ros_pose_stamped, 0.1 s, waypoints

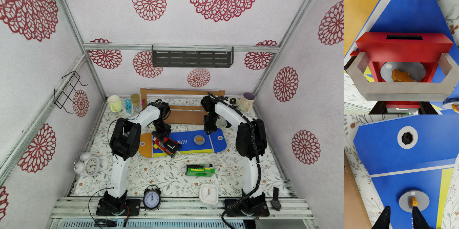R 393 -166 87, 0 -2 -100, -100 7 0, 31. L 345 96 63, -18 -21 -96, 76 -65 0, 40. Camera -140 60 876, 64 -1 -77, 0 -100 1
right_pose: {position: {x: 0.3933, y: -0.1657, z: 0.0870}, orientation: {x: 0.683, y: -0.730, z: 0.008, w: 0.006}}
right_gripper: {position: 0.0307}
left_pose: {position: {x: 0.3446, y: 0.0960, z: 0.0629}, orientation: {x: 0.898, y: 0.416, z: -0.126, w: 0.060}}
left_gripper: {position: 0.0397}

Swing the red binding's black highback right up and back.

right_pose: {position: {x: 0.3931, y: -0.1648, z: 0.0861}, orientation: {x: 0.686, y: -0.728, z: 0.006, w: 0.003}}
right_gripper: {position: 0.0317}
left_pose: {position: {x: 0.3405, y: 0.0912, z: 0.0888}, orientation: {x: 0.906, y: 0.422, z: -0.009, w: 0.009}}
left_gripper: {position: 0.0200}
